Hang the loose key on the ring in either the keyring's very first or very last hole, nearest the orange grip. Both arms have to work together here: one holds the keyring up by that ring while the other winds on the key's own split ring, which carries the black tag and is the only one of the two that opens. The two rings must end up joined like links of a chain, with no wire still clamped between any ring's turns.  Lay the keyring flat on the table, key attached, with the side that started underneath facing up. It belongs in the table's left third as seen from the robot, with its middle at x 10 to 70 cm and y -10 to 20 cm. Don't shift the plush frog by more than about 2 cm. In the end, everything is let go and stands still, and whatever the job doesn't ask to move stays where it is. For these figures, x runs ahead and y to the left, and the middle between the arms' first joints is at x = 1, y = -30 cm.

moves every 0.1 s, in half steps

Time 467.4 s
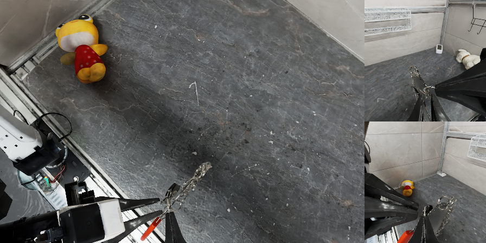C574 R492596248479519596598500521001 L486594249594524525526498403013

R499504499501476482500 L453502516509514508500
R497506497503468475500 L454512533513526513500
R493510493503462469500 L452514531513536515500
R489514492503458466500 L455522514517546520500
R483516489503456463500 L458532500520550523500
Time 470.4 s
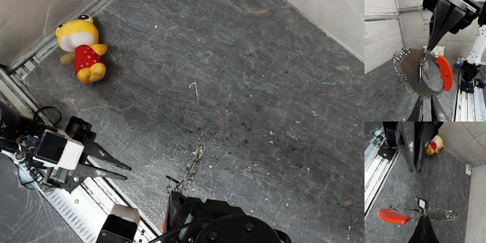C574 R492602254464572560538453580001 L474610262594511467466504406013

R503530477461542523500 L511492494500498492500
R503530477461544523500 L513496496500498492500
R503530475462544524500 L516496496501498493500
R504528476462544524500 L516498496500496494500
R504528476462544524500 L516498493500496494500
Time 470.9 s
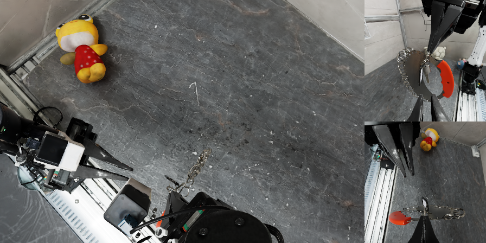C574 R492602254466574558566474571001 L475610261594510468467505406013

R503526477463542523500 L514496494500496494500
R503528477463542523500 L514496497499496493500
R503528475465540524500 L516494499500496494500
R504526476468540524500 L514492494499496496500
R503518475485528524500 L520484489503494506500
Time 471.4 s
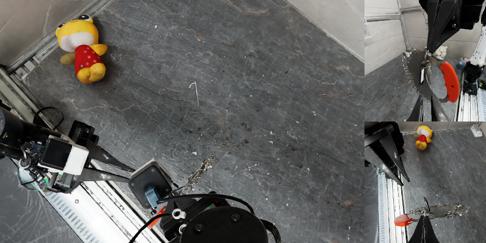C574 R492602254467575558582493556001 L476610261595511470469505405013

R503510472502518524500 L521470487504494516500
R501504470519510524500 L523456489506490523500
R498488473530506527500 L520456494506488525500
R494480486535504527500 L516470496507488527500
R491480494533502524500 L514486500507488527500
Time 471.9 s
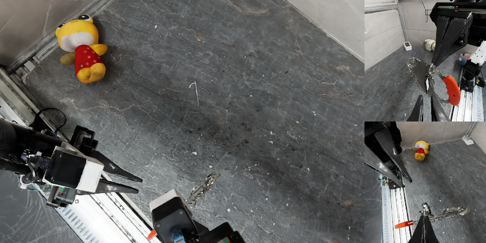C574 R493602249463563569587498549001 L479602257593525472470505405013

R490486501527500521500 L511492500507488524500
R490492504518500515500 L507500501504492516500
R492496503514500514500 L506498500504494513500
R493498499514500514500 L506494500503494511500
R494500494516498513500 L507482496503494511500
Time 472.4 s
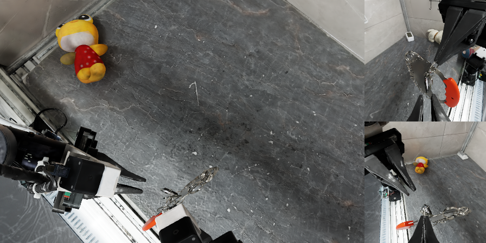C574 R493599249459547578588499547001 L481601257589539478474506404013

R496498493517498514500 L510482493501494513500
R494496494514498511500 L507488496503494511500
R496498499509498508500 L504496499501496507500
R494504500503498506500
R496510499
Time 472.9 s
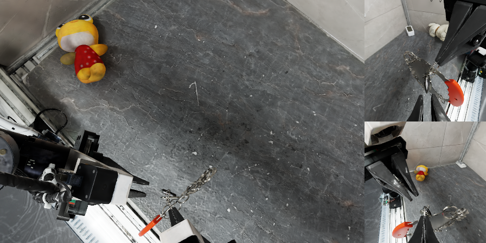C574 R492596249456538582588499548001 L482600256587546481475506403013

R497516497 L504496499
R497518497 L506494497
R499514496 L506492497
R499508496 L506492497
L504490499
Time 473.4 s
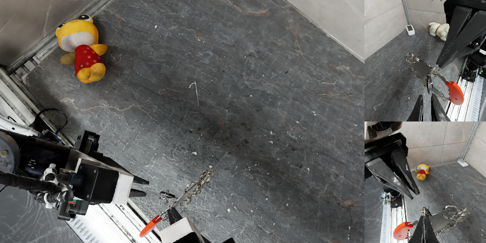C574 R492598248455538581588500548001 L482600256586547481476506403013

L503490497
L503492497
L501494499
L503496500
hold
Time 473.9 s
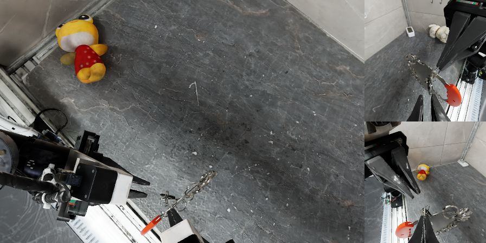C574 R492598248455538581588501548001 L482599256587545481476506403013

hold
hold
hold
hold
hold
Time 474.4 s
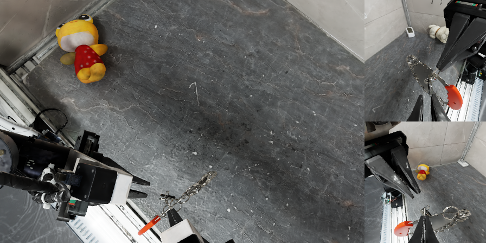C574 R492598248455538581588501548001 L482599256587545481476505403013

hold
hold
hold
hold
hold
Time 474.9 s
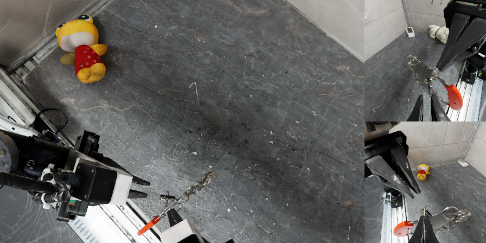C574 R492598248455538581588501548001 L482599256587545481476505403013

hold
hold
hold
hold
hold
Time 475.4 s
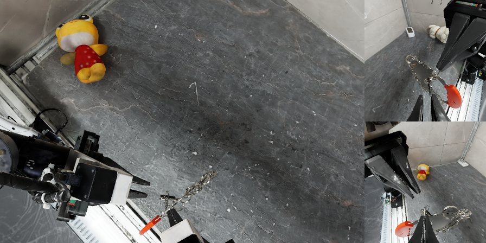C574 R492598248455538581588501548001 L482599256587545481476505403013

hold
hold
hold
hold
hold
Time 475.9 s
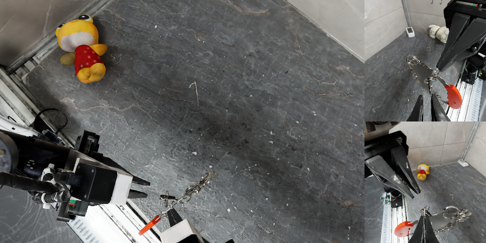C574 R492598248455538581588501548001 L482599256587545481476505403013

hold
hold
hold
hold
hold
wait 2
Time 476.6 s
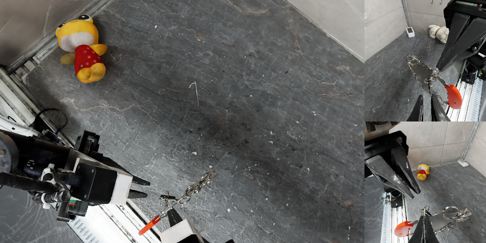C574 R492598248455538581588501548001 L482599256587545481476505403013

hold
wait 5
R501500501500496500500 L503500503499512501500
R501500501500492500500 L507500507496526501500
R500500500500488500500 L510500507493540501495
R494498497500484500500 L508500491492552503495
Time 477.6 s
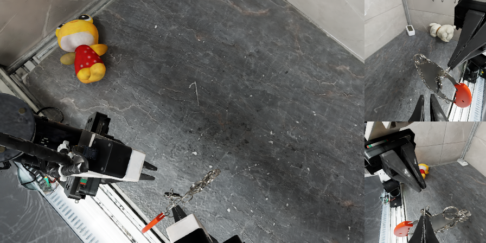C574 R493599249455539581588501548001 L485600261586547479474504403011

R490496493500480500500 L506500472492562500495
R489494492501478501500 L503496460490564496500
R489492492501480501500 L500498458493556496500
R487490490501480501500 L498496462493552493496
R487488490501480501500 L501494467494550489500
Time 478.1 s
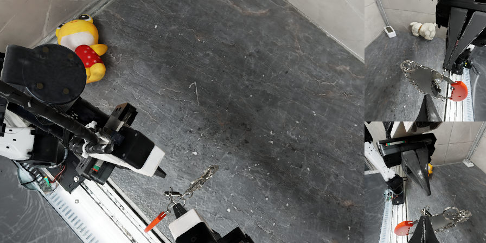C574 R494600250450539577584501554001 L488602261576548456451498413000

R489488489501482501500 L501488473494546486500
R489484489501484501500 L498488476494536489500
R489480489504488501500 L494486475497526492500
R489480489504490501500 L490484479497518492507
R491478489504492501500 L491486483499512493500
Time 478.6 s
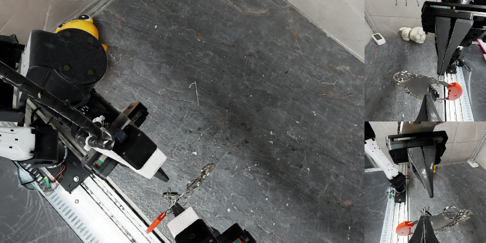C574 R493601250446540574581502559001 L489601259570544443438498422000

R493478490504494501500 L493492487499510496500
R494480492504494501500 L494494489497508497500
R497488494 L496494493497506497500
R499496496 L497496494
L499498496
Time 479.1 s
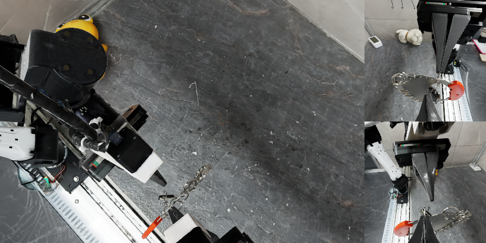C574 R492598249443538573579501561001 L488601258568542440435498424000

hold
hold
hold
hold
hold
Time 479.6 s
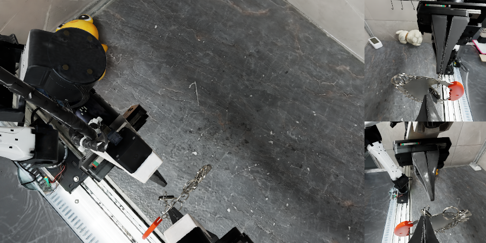C574 R492598249443538573579501561001 L488600258569541440435499424000

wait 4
L501504501
L501504501
L500504500
L500504500
L501504501
L501506499
L501506496
L503508494
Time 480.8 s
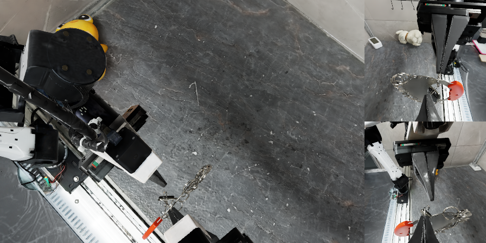C574 R492598248443538573579501561001 L488600258569541440435498424000

L504506493499498499500
L504506493
L506504494
L508500494500500497500
L510500496
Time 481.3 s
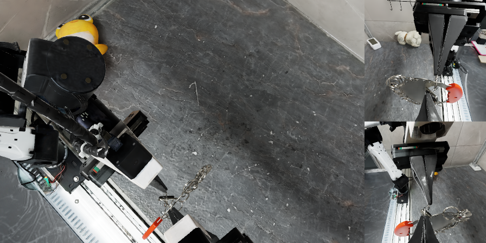C574 R492598248443538573579501561001 L489601256569540439434498425000

L511504497501502499500
L511506494
L513508493501504501500
L513508490
L513506490501504501500
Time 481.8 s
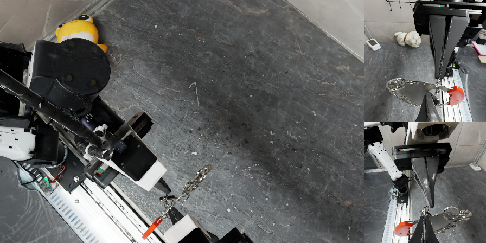C574 R492598248443538573579501561001 L490601255568540438434498425000

L510504490501506501500
L510502490
L508500489503506500500
L506496489501506499500
L504494493
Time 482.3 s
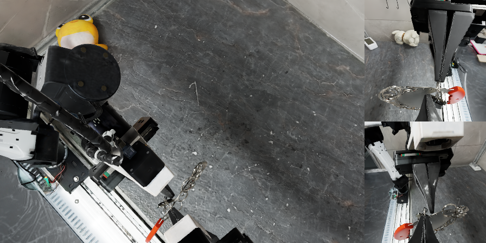C574 R492598248443538573579501561001 L491603254566541437432497426000

L503492494
L503492494
L503492494
L503492494
L501490496
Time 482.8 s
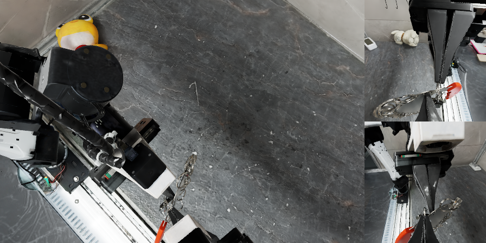C574 R492598248443538573579501561001 L491603253566541437432498427000

L500490497
L500492500
hold
hold
hold
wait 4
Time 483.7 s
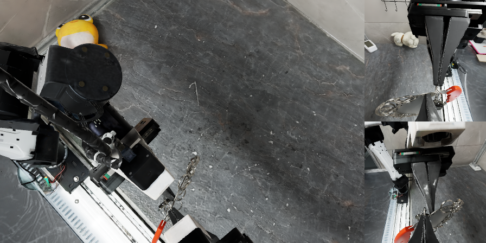C574 R492598248443538573579501561001 L491601253566540436431499428000

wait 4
L494498506
L490494513500496500500
L485494516500492500500
L482496518499486499500
L479498516497476497514
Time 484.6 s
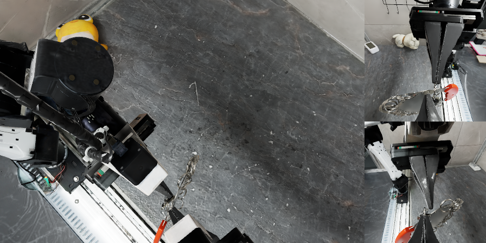C574 R492598248443538573579501561001 L490600254567539437431499427000

L480506517496466499506
L489516520496458499500
L497518520496454499500
L509518523494448497500
L513516524494446494500
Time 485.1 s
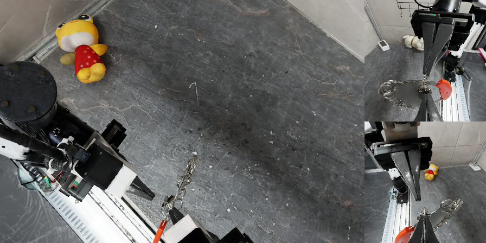C574 R492598248443538573579501561001 L484599253578534448445500417002

L516514527494444492505
L517512531493440490505
L519506535494450492500
L521504538496460493500
L520502539497470494500
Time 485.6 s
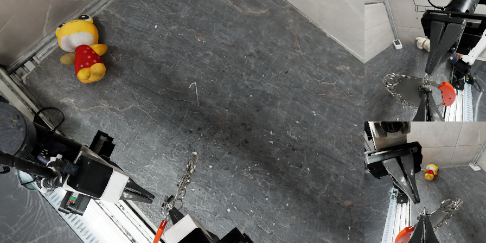C574 R492598248443538573579501561001 L484600253588530463461500408004

L516506530499478496500
L511508523499484499500
L509508520499486499500
L507508516500490500500
L504504510500492500500
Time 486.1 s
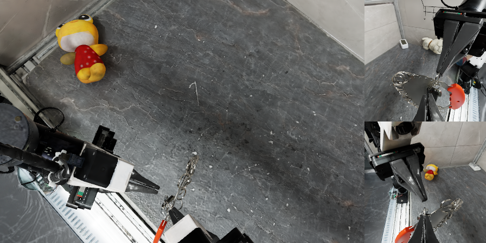C574 R492598248443538573579501561001 L486601256590530469468500405004

L501500504
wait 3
L499502496
L499502496
L499502496
L499502496
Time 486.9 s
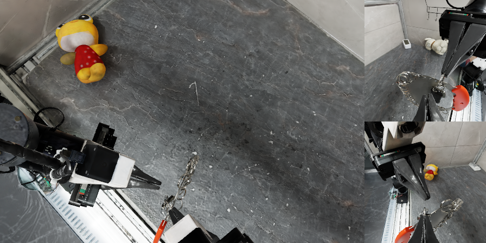C574 R492598248443538573579501561001 L486601257591529472471500404004

hold
hold
hold
hold
R500502500507500507500 L499502499499500499500
R500502500514500511500 L500502497
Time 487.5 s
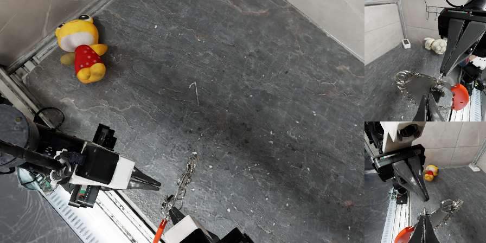C574 R492598249443536574579500561001 L486601257591530471470500405004

R500506497520500517500 L499500496499498496500
R499508499520500520500 L500496497499496493500
R497504503523498523500 L500494500499492493500
R496500504524498521500 L503494503499490493500
R496498504517498517500 L504492507497492494500
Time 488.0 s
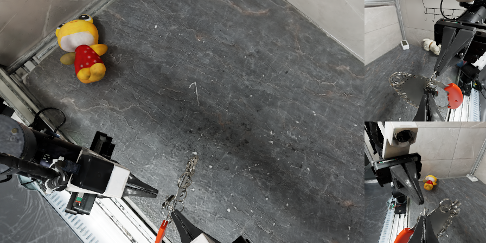C574 R493600248441522578580500561001 L485602255591528471469500405004

R496496504511498511500 L504494510499492496500
R497494503506500508500 L504494510500494497500
R500506503 L503496508
R500514500 L503496506
R500520503 L501498504
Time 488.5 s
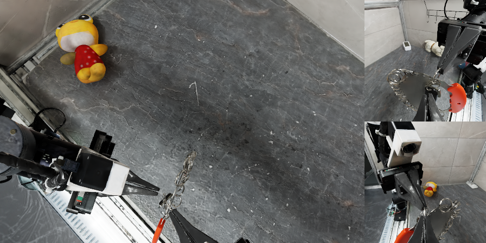C574 R492597248439513578579499561001 L486601255593526473472500404004

R500518503
R500510500
hold
hold
hold
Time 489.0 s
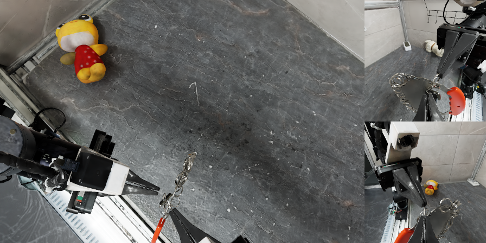C574 R492599248439515578579502561001 L486601255593526473472500404004

hold
hold
hold
hold
hold
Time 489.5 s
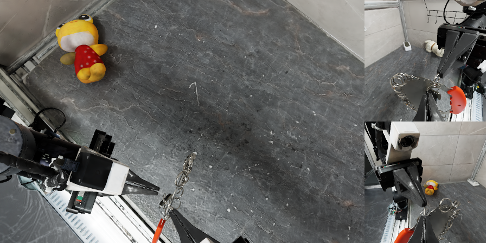C574 R492599248439515578579501561001 L486601255593526473472500404004

hold
hold
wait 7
L503500500
L506502500
L507502499
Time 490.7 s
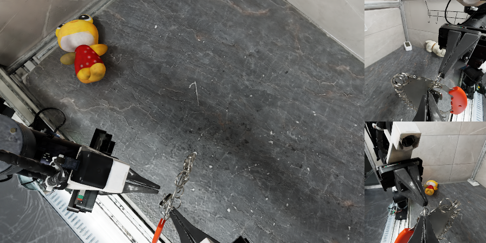C574 R492599248439515578579501561001 L486601256593526474473500404004

L510502496500502500500
L510502496499506499500
L510500496499508499500
L508502491500514500500
L507502484500522500500
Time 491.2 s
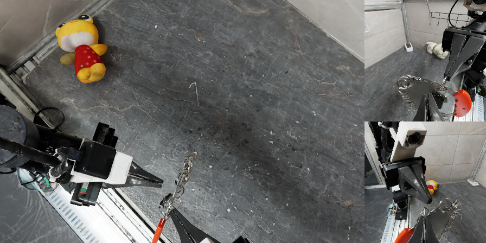C574 R492599248440515578579501561001 L487600258593525473473499404004

L507502482501526499500
L507502479501530499500
L506500475501532499500
L504502473501534499500
L501500473501534499500
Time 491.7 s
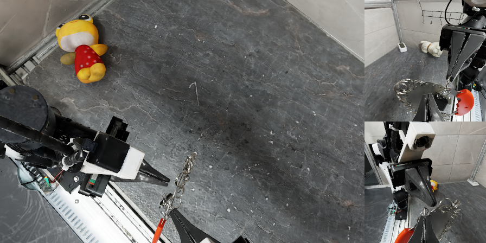C574 R492599248440515578579501561001 L489601258590526465464498407004

L498496473500534497500
L498492473501534496500
L498490473501534496500
L497486475501528496500
L494482477500522494500
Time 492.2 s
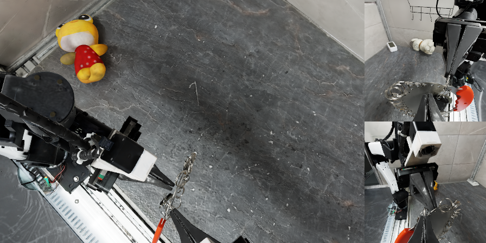C574 R492599248440515578579501561001 L491604257584528453452497412004

L494478480500516492500
L493474484500512492500
L494474489500510492500
L496476490501508493500
L494478492500506494500
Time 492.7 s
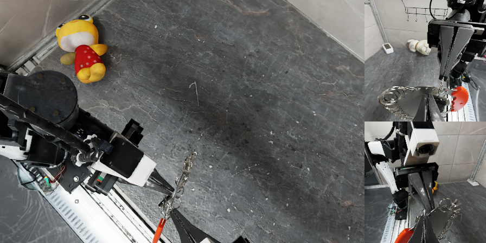C574 R492599248440515578579501561001 L490603255582527449447498415004

L497486494500504497500
L499496496
hold
L500504497
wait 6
L494502506500504500500
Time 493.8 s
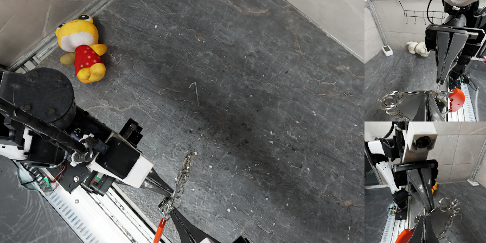C574 R492599248440515578579501561001 L490601255581526448446499416004

L489502511500510500500
L483502511500516500500
L479502510500522500500
L477500500500532500500
L479502493500538500500
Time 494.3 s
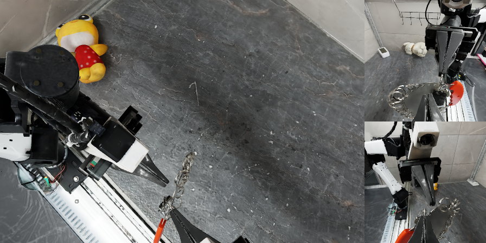C574 R492599248440515578579501561001 L489600258577524441439499421004

L480504489501544501500
L477506486501546501500
L476508485501546501500
L474510483499546501500
L472510480499546501500
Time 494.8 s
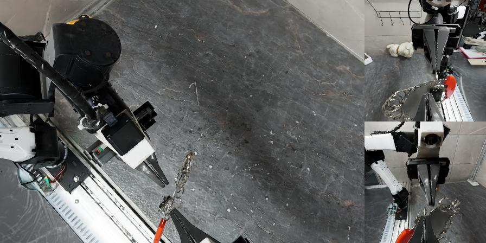C574 R492599248440515578579501561001 L489601258562526426424499435004

L473506482499546501500
L474510480499546504500
L474512480499546507500
L474514480496544507500
L473514479494544509500
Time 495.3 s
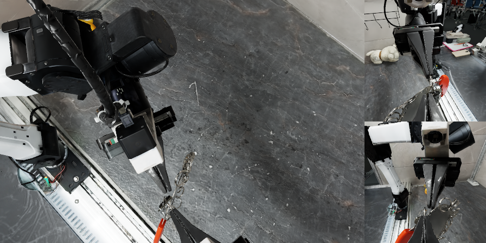C574 R492599248440515578579501561001 L490601255539528413409503460004

L469512480493532507500
L466508486492520509500
L463502486492512509500
L470496487490508510500
L477496492489504509500
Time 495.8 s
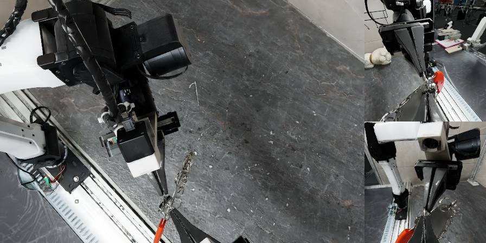C574 R492599248440515578579501561001 L488602255531530410405505469004

L480498492489504511500
L484500493490502510500
L489502494493502510500
L494504497496500507500
L496506499497500506500
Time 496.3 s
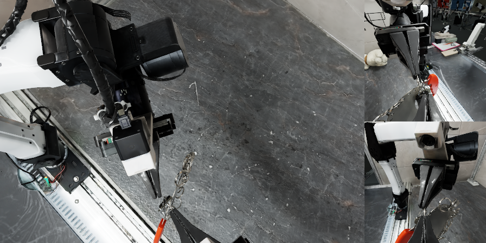C574 R492599248440515578579501561001 L486601254529527408404500470004

L499506499
hold
hold
hold
hold
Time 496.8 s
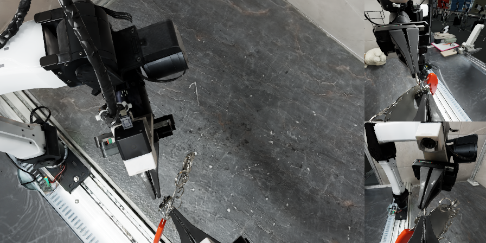C574 R492599248440515578579501561001 L486602253528526408404499470004

R500500500500504500500 L499498504501488499500
R500500500500508500500 L497496506500474497500
R500500500500512500500 L494492509500464497500
R499502499500514500500 L503482514501458493500
R500502500499516501500 L521482521504452493505
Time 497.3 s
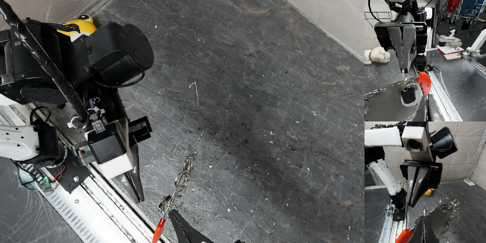C574 R492598248443514581582500557001 L480602252540524411409497458005

R503504503499518501500 L533490524504450499505
R506502503499520501500 L537490522506446500500
R506502503499522501500 L535486521506446497500
R506500503499524501500 L535486521507442496500
R507500504500526503500 L535484524507440496500
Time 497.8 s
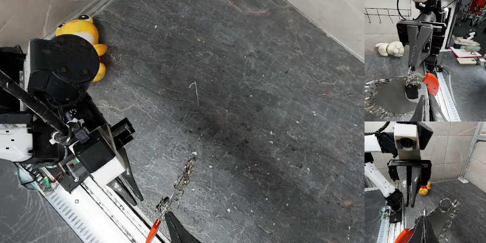C574 R491599247451515586587499550001 L480602252558526423421495439008

R510500504499526504500 L535484527506438494500
R511500506499526504500 L537482531506436494500
R511496506500526503500 L536482535506434494505
R511496506500526503500 L537478539506434491505
R511494503501528504500 L538478541503432491500
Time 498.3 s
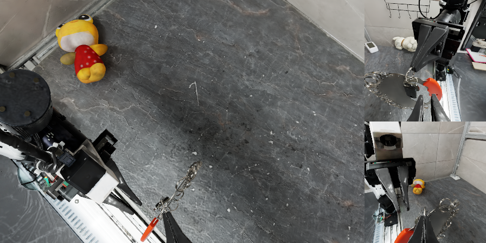C574 R490600247462516591592499539001 L479603250574531440438495422013

R513494504501528504500 L538476544501430490500
R513494504501528504500 L540470542496430490500
R514494506503530503500 L540466545491428489500
R513494507503530503500 L541462546487426487500
R511494508501530504500 L537458545486426486500
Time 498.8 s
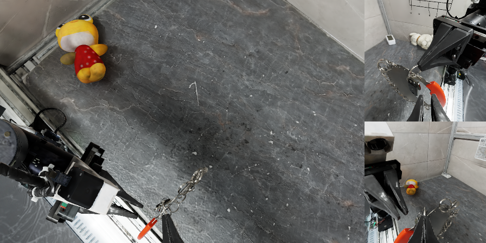C574 R490600247474516595596498527001 L479603249585533460459494409013

R511492508501530504500 L536456546484426485500
R513488507503530506500 L536458544483428486500
R511482506506530506500 L534454545483428486500
R513478504507532507500 L530446544480428486500
R511474506507530507500 L527440541477430483500
